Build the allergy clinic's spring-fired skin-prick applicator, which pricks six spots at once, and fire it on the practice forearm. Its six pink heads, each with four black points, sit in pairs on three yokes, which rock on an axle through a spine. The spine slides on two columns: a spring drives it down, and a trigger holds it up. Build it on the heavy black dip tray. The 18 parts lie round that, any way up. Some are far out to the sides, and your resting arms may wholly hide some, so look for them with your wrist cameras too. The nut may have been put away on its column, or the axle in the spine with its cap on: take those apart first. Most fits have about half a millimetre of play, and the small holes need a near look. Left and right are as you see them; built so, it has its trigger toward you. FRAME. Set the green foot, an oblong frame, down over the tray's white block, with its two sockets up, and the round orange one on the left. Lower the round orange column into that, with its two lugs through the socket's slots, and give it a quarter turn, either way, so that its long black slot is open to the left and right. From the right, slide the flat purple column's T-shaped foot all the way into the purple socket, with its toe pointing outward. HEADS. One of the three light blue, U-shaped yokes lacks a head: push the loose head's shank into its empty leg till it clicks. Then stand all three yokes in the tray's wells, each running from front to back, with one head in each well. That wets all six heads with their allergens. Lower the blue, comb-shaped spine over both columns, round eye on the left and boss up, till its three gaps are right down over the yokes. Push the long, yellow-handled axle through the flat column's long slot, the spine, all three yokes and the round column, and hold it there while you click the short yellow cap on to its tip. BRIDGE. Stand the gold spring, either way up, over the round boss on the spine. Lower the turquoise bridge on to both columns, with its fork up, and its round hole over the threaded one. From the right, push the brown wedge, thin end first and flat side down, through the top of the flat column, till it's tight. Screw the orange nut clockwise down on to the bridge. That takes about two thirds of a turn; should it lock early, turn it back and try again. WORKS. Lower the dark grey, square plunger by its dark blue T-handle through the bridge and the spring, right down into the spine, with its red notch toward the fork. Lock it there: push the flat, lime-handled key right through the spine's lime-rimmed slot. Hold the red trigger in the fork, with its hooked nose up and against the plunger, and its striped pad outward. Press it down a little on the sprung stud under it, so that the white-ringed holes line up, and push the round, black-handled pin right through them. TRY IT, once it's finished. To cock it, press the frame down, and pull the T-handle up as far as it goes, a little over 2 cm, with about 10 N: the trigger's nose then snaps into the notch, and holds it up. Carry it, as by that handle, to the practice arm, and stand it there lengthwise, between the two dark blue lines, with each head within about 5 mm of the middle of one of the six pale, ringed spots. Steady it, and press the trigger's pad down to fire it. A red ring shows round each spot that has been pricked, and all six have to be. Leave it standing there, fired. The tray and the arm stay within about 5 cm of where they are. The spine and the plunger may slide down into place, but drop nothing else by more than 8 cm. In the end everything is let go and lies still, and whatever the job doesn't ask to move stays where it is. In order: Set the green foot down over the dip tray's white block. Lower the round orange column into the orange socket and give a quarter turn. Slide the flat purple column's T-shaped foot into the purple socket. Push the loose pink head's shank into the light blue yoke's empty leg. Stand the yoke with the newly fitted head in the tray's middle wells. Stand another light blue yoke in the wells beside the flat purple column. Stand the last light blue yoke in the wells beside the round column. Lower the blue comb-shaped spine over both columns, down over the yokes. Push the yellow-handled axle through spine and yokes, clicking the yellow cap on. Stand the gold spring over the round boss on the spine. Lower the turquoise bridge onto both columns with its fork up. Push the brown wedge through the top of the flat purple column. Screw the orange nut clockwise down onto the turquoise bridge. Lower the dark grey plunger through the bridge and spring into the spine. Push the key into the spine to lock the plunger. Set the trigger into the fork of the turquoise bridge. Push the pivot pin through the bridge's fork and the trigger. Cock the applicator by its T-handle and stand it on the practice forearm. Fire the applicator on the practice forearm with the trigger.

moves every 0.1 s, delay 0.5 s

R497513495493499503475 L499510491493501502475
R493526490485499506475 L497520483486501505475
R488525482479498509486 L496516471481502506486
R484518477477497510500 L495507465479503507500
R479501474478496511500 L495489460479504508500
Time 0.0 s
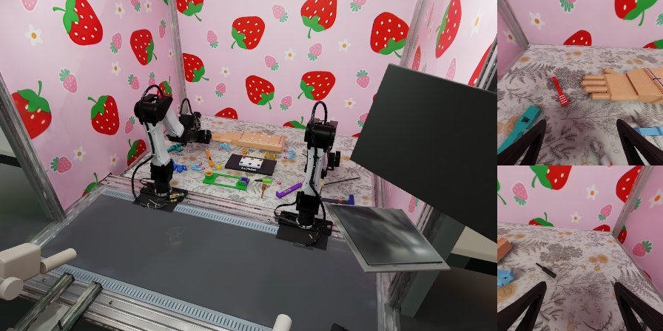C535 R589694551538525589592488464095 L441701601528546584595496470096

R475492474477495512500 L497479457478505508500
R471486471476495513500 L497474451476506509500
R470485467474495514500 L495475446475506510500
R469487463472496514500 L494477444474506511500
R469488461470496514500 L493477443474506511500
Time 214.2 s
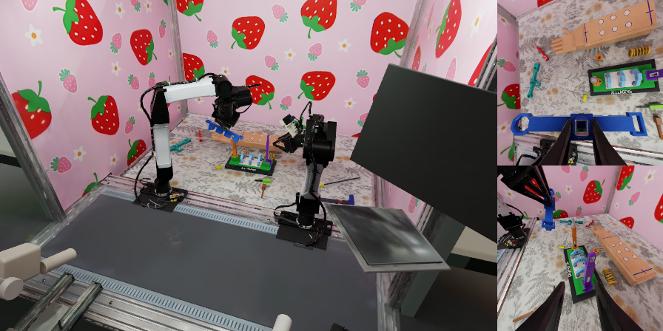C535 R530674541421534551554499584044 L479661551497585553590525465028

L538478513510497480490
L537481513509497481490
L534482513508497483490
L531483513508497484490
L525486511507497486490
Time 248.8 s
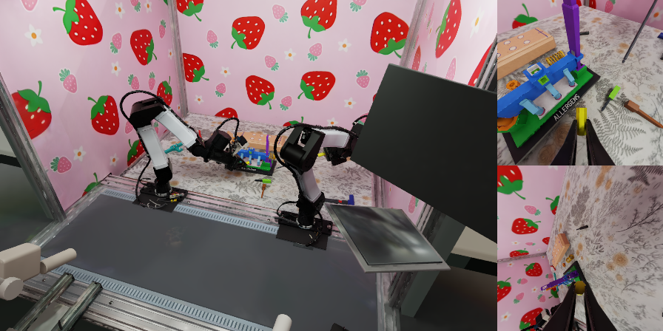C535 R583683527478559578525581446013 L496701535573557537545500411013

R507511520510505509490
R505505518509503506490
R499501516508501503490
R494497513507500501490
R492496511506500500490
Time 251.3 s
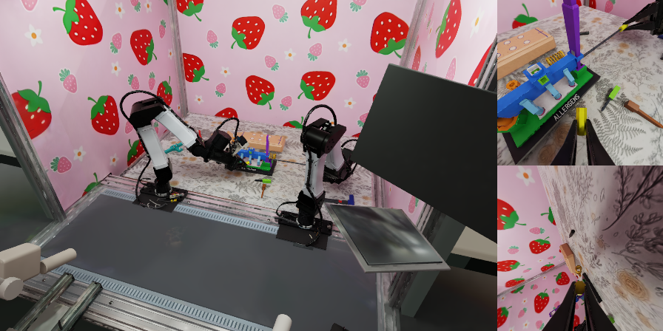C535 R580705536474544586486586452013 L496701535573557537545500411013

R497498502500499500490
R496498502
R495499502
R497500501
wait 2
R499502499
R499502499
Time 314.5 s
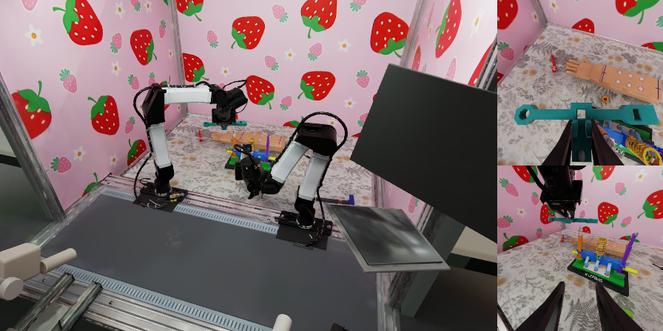C535 R495680514479509597598499521044 L474666571496570571600501505024

L533485483504511499490
L529486485504510499490
L528488487504509497490
L526489490504507496490
L525489492504506495490
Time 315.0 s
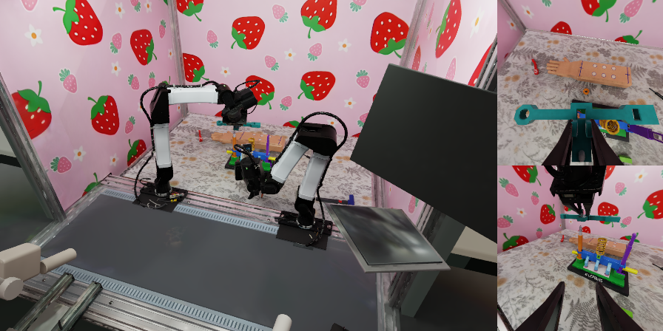C535 R495680514479509597598499521044 L490662562510569572599500486024

L520488494503505495490
L515492497503503495490
L511495498502502495490
L510498498502501495490
L508500498502501496490
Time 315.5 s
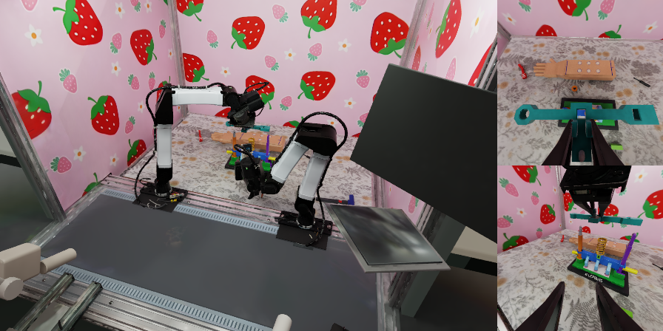C535 R495680514479509597598499521044 L499662557517568571597502475024

L505502497501501497490
L504503498501501498490
L502503498
L502503498501500499490
L502499498
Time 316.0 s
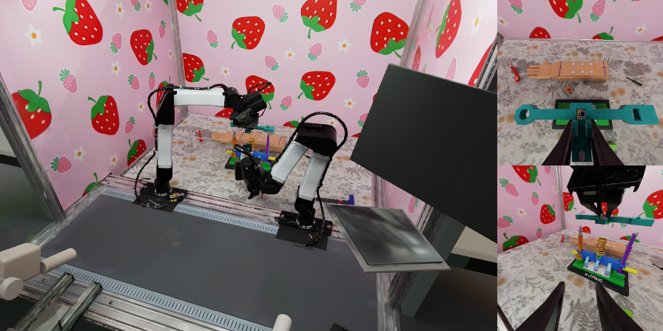C535 R495680514479509597598499521044 L502662556521567571596500472024

L503495498502500497490
L503495498502500497490
L503495498501500497490
L503495499501500497490
L503495499502500497490
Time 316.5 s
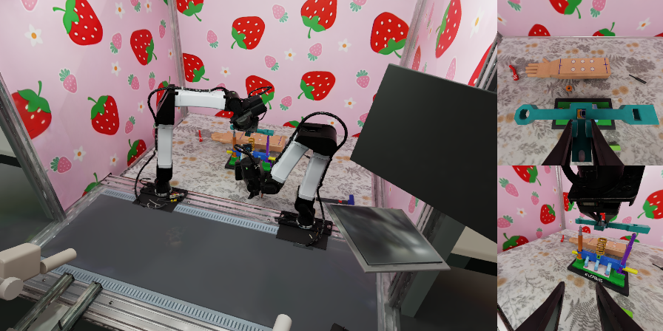C535 R495680514479509597598499521044 L502666555520568571596501472024

L503495499
L501495499
L499495500
L498495501
L498496502
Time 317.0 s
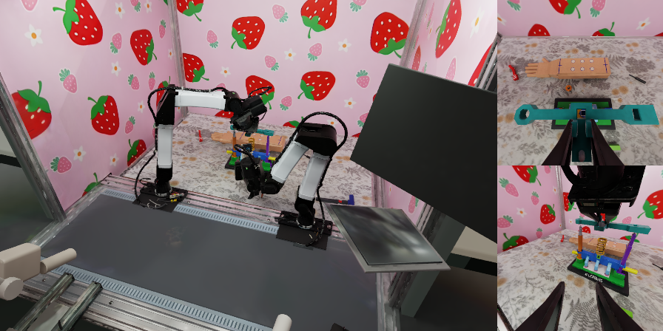C535 R495680514479509597598499521044 L503666555520567571596501472024

L498496501
L498496501
L498497500
L499497500
L499498500
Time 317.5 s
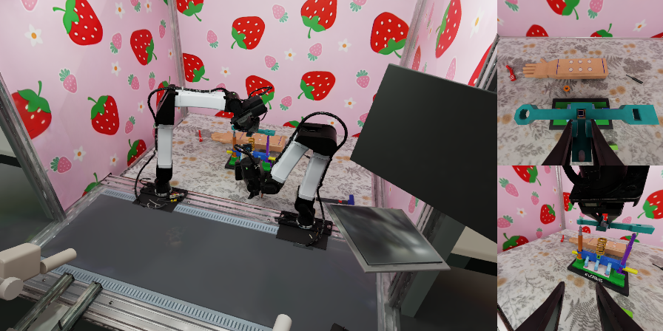C535 R495680514479509597598499521044 L503666555522567571596500471024

hold
hold
hold
L500502501497500501490
L501503501495500501490
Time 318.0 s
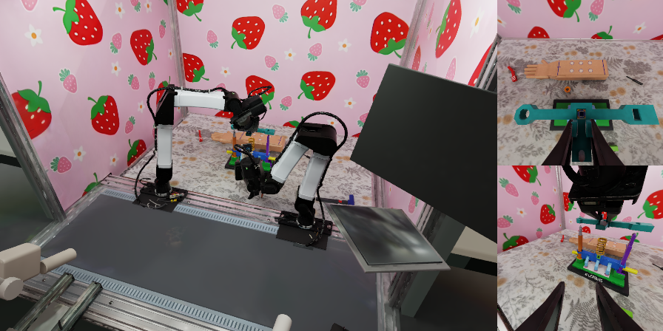C535 R495680514479509597598499521044 L503665555522566572596500471024

L501505501495500502490
L501507500495501501490
L501509500496501502490
L501509500496501502490
L501509500496501502490
L501510500496501502490
L501510500496501502490
L501510500497501502490
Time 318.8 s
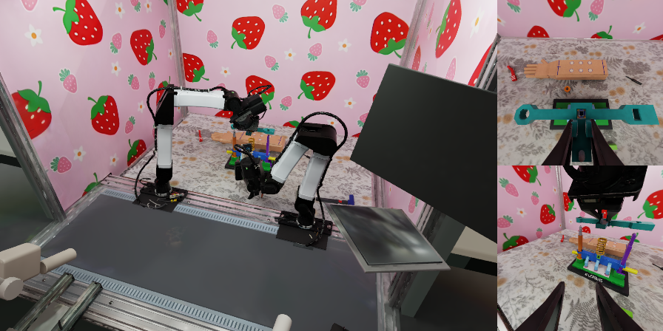C535 R495680514479509597598499521044 L503665555522567571596499472024

L501509499497501502490
L501508499498501502490
L501508499498501502490
L501507500
L501506500
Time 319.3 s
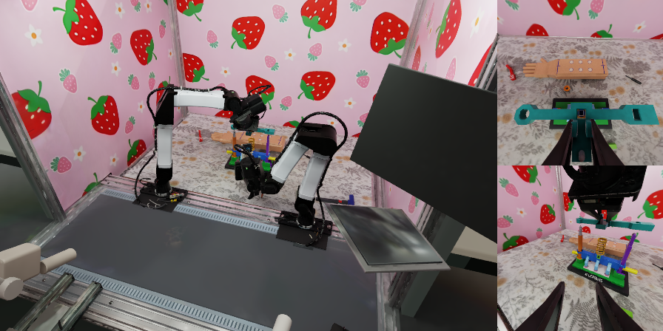C535 R495680514479509597598499521044 L503665555522568570596498471024

L501506500
L501504500
L500502500
hold
hold
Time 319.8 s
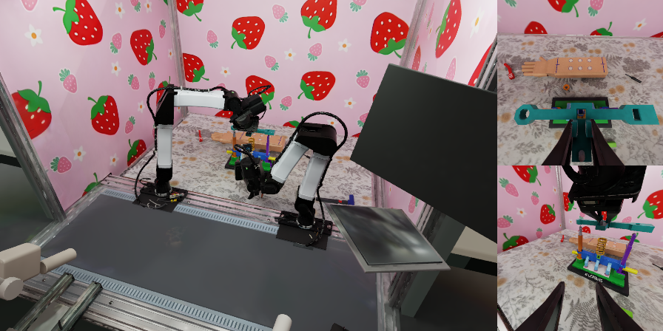C535 R495680514479509597598499521044 L503666555522569569596498471024

hold
L499501501499500501490
L499501501
L499502501
L500502500
hold
L500502500
L500502500
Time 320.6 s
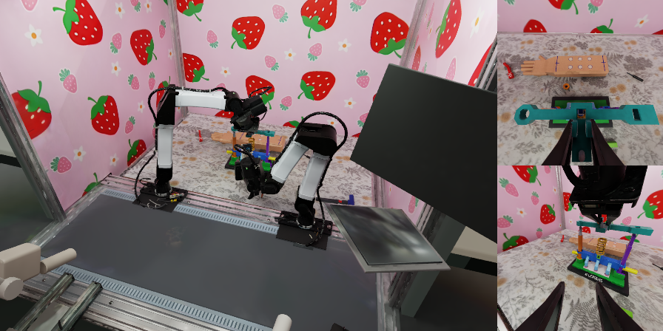C535 R495680514479509597598499521044 L503667555521570568596500471024

L500502500
L500502500
L501502500
L501502500
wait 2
L501501500
hold
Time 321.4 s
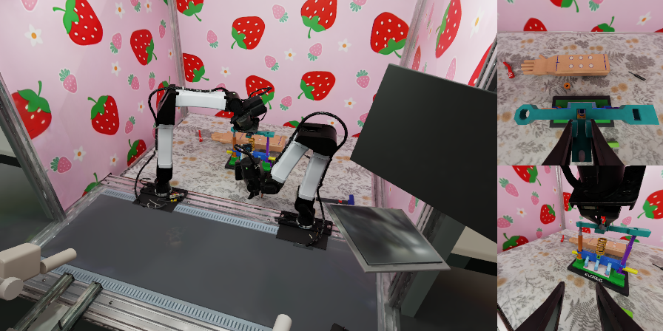C535 R495680514479509597598499521044 L503668555521570568596500471024

L501501500
hold
L500501500
L500502500
hold
L499501500
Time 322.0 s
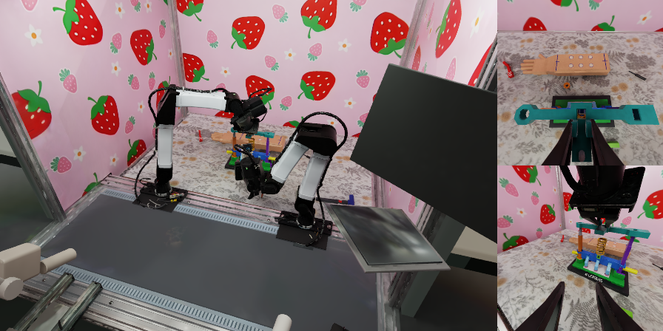C535 R495680514479509597598499521044 L503669555521570568596500471024

L498501500500499500490
L499501501
L501500501500501499490
L501501500
L502502498
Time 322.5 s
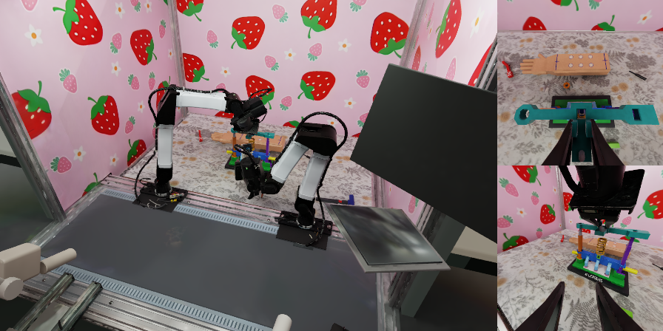C535 R495680514479509597598499521044 L503669555521570568596500471024

L502501498
L502501498
L501504498
L501506498
L502504498
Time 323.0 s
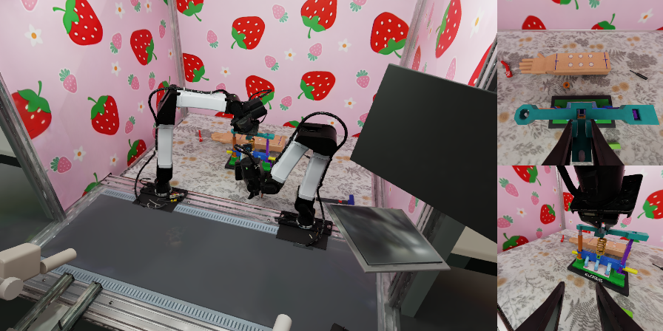C535 R495680514479509597598499521045 L503671555521571568596500471024

L502504498
L502504498500500499490
L502504498
L502504498
L501506498
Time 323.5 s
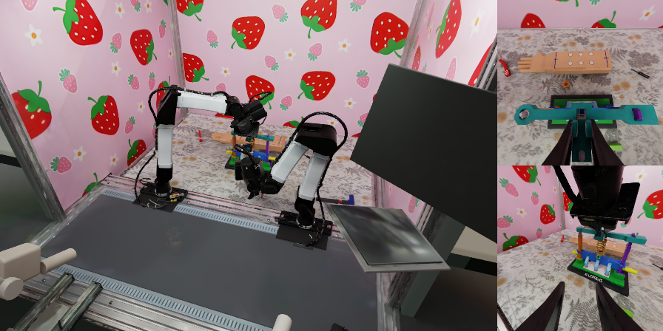C535 R495680514479509597598499521045 L503673555521571568596500471024

L501506498
L501503498
L500501498
L500501498
L500501498
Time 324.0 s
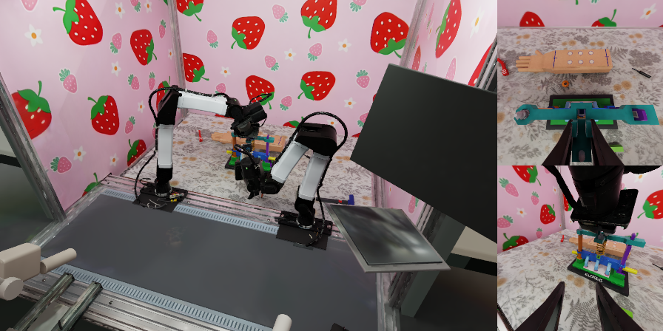C535 R495680514479509597598499521045 L503675555521571568596500471024

L500501498
L500501498
L499501498
hold
hold
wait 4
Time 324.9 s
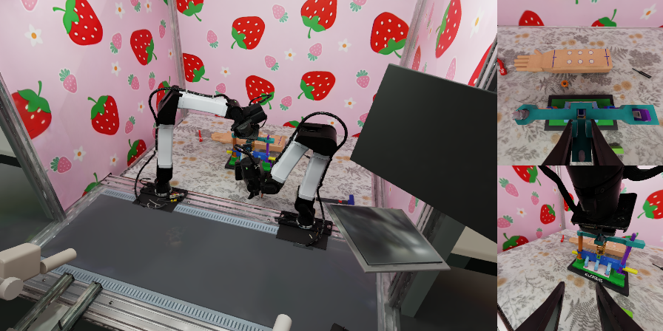C535 R495680514479509597598499521045 L503676555521570568596499471024

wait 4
L500495501500500500514
L501490503500500500512
L502490502500500500511
L504488502
L505488503
L506489503
L506489503502500497500
L506489503502500497500
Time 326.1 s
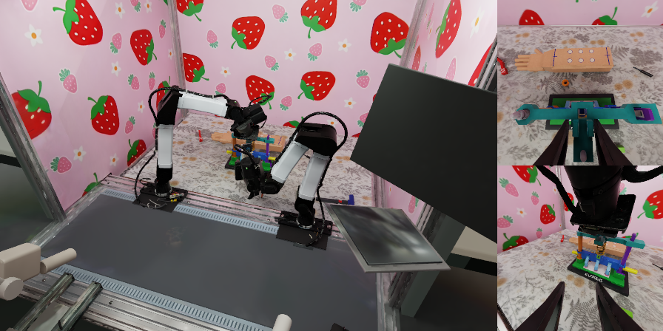C535 R495680514479509597598499521045 L503676555520571568596501471035

L506491503
L504494503
L502497502
L501499502
L501500502
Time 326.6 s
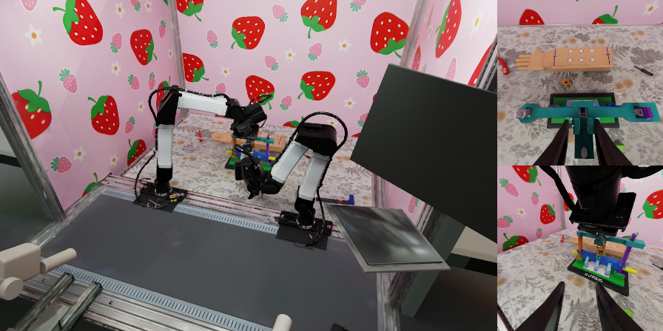C535 R495680514479509597598499521045 L503675555521571567596500470035

hold
hold
hold
hold
hold
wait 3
